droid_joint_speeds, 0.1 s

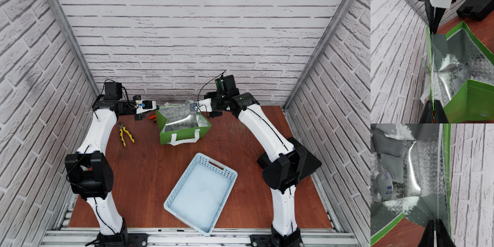R joints 27 122 129 -49 -11 -79, 503 -21 269, 57 49 -66, 70 13 70, 2. L joints 4 108 103 -41 60 85, 471 188 285, 39 -85 -36, -78 -9 -62, 2. Camera -103 59 886, 63 0 -78, 1 -100 1

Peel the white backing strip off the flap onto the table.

[0.00, 0.02, 0.04, -0.02, 0.00, 0.00, 1.00, 0.01, 0.00, 0.00, -0.02, 0.01, 0.02, 1.00]
